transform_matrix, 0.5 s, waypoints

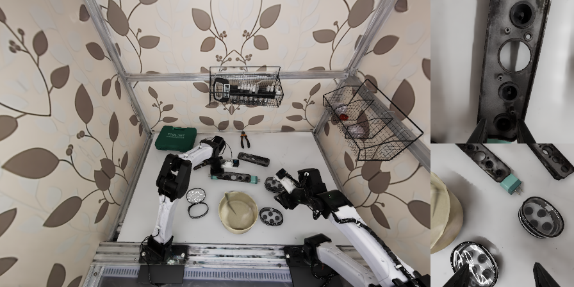R 211 -205 149, 48 36 -80, 60 -80 -1, 60. L 380 58 47, 1 -25 -97, -100 -1 -1, 28. Camera -145 48 887, 66 4 -75, 1 -100 -4
right matrix: 0.644 0.599 0.477 0.211 0.476 -0.801 0.363 -0.205 0.599 -0.007 -0.800 0.149; gripper: 0.060
left matrix: 0.010 -1.000 0.009 0.380 -0.967 -0.012 -0.255 0.058 0.255 -0.006 -0.967 0.047; gripper: 0.028

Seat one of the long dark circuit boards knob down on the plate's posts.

right matrix: 0.645 0.599 0.475 0.211 0.476 -0.801 0.363 -0.205 0.598 -0.008 -0.801 0.149
left matrix: 0.162 -0.983 0.081 0.384 -0.947 -0.178 -0.266 0.064 0.276 -0.034 -0.960 0.091
